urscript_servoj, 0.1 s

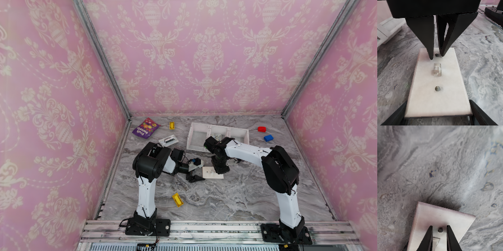R joints 44 120 88 -58 1 115, 280 -31 39, 0 0 -100, -95 -32 0, 16. L joints -19 117 40 26 62 47, 276 54 18, -2 -93 -37, -100 1 2, 70. Camera -134 88 897, 65 5 -76, 5 -100 -3
servoj([0.7733, 2.0941, 1.5399, -1.0079, 0.0125, 2.0124]) # right
rq_move(212) # right
servoj([-0.3262, 2.0481, 0.6972, 0.4484, 1.0867, 0.8268]) # left
rq_move(63) # left

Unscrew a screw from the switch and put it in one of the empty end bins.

servoj([0.7759, 2.1022, 1.5486, -1.0146, 0.0057, 2.0216]) # right
rq_move(255) # right
servoj([-0.3268, 2.0479, 0.6984, 0.4451, 1.0767, 0.8266]) # left
rq_move(123) # left
